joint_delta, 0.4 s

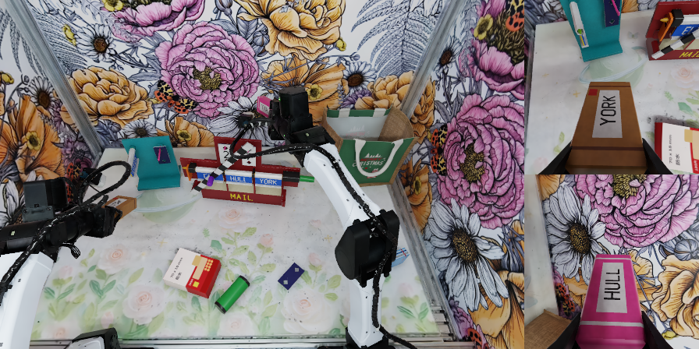R joints 21 115 119 -25 6 -80, 560 -103 343, 90 24 -36, 38 -4 93, 48. L joints 10 60 63 -51 13 14, 288 319 242, 69 -11 -71, -16 -99 0, 56. Camera -135 -58 885, 65 -1 -76, -1 -100 1

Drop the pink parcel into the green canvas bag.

R404469481519435429489 L500500500500500500489
